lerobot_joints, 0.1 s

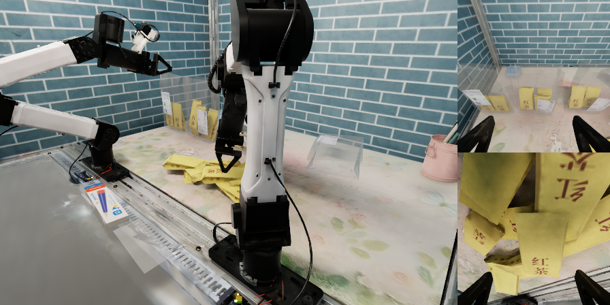R joints 50 92 64 -49 -8 99, 189 -41 83, 3 24 -97, -74 -65 -18, 91. L joints -3 26 41 -31 -3 -1, 235 301 292, 96 1 -27, 1 -100 0, 88. Camera -292 -502 377, 67 63 -39, 68 -73 0
{"right_j1.pos": 50.4, "right_j2.pos": 92.1, "right_j3.pos": 63.8, "right_j4.pos": -49.5, "right_j5.pos": -7.5, "right_j6.pos": 98.7, "right_grip.pos": 99, "left_j1.pos": -2.6, "left_j2.pos": 26.2, "left_j3.pos": 41.4, "left_j4.pos": -30.8, "left_j5.pos": -3.2, "left_j6.pos": -1.2, "left_grip.pos": 96}

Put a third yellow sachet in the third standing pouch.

{"right_j1.pos": 50.3, "right_j2.pos": 95.9, "right_j3.pos": 63.1, "right_j4.pos": -49.6, "right_j5.pos": -8.3, "right_j6.pos": 99.3, "right_grip.pos": 99, "left_j1.pos": -2.6, "left_j2.pos": 26.2, "left_j3.pos": 41.4, "left_j4.pos": -30.8, "left_j5.pos": -3.2, "left_j6.pos": -1.2, "left_grip.pos": 96}
